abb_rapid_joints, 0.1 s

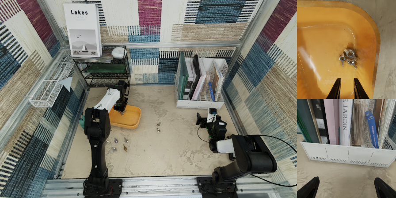R joints -3 87 15 61 -1 -2, 377 -316 110, 97 -2 -22, -1 -100 3, 89. L joints -10 125 108 -64 -6 -83, 459 238 74, 15 8 -99, 95 -29 13, 23. Camera -106 52 891, 62 0 -78, -2 -100 -1
T_ROB_R: MoveAbsJ [-2.7,87.4,15.0,60.9,-1.5,-2.0], vmax, fine, tool0;
T_ROB_R: g_MoveTo 89.2;
T_ROB_L: MoveAbsJ [-10.4,125.2,108.3,-64.0,-6.3,-83.2], vmax, fine, tool0;
T_ROB_L: g_MoveTo 23.3;

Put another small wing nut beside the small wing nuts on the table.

T_ROB_L: MoveAbsJ [-10.4,125.8,103.7,-59.4,-6.3,-83.1], vmax, fine, tool0;
T_ROB_L: g_MoveTo 23.7;
